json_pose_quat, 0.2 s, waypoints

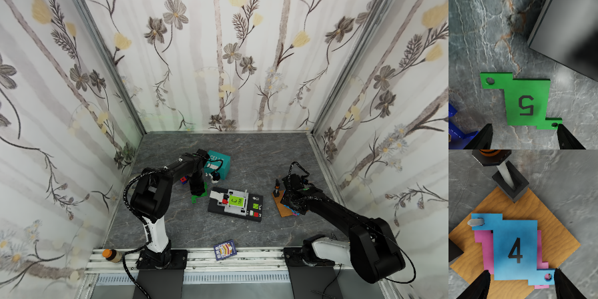R 221 -291 51, 29 -23 -93, -53 -84 4, 67. L 312 180 48, 0 1 -100, -97 -23 0, 69. Camera -130 52 908, 63 -1 -78, -2 -100 0
{"right": {"position": [0.221, -0.291, 0.051], "rotation": [0.070, 0.944, -0.270, 0.174], "gripper": 0.067}, "left": {"position": [0.312, 0.180, 0.048], "rotation": [0.002, -0.785, 0.620, 0.003], "gripper": 0.069}}

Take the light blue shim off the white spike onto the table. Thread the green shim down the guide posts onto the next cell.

{"right": {"position": [0.234, -0.290, 0.063], "rotation": [0.061, 0.939, -0.276, 0.198], "gripper": 0.068}, "left": {"position": [0.312, 0.179, 0.048], "rotation": [0.001, -0.785, 0.619, 0.003], "gripper": 0.070}}
